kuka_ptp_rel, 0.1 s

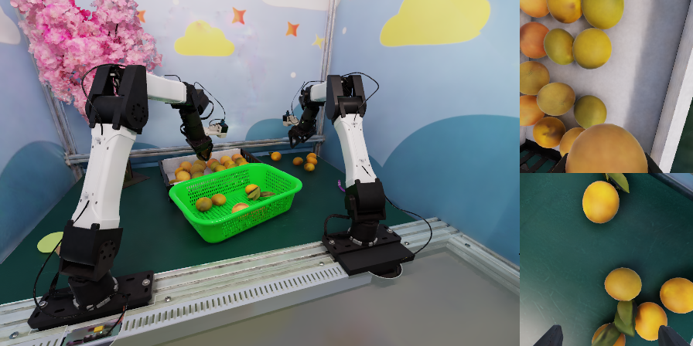R joints -8 131 121 -54 -8 -36, 543 -366 124, 44 7 -90, 44 -88 15, 68. L joints -29 123 112 -55 -1 43, 448 61 142, 37 -18 -91, -89 -34 -29, 47. Camera -402 90 432, 88 -26 -40, -28 -96 0

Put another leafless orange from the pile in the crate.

R: PTP_REL {A1 -0.46, A2 0.49, A3 0.78, A4 -0.41, A5 -0.13, A6 -0.19}
R: GRIP(68.8)
L: PTP_REL {A1 0.02, A2 0.04, A3 0.09, A4 -0.08, A5 0.15, A6 0.13}
L: GRIP(41.4)
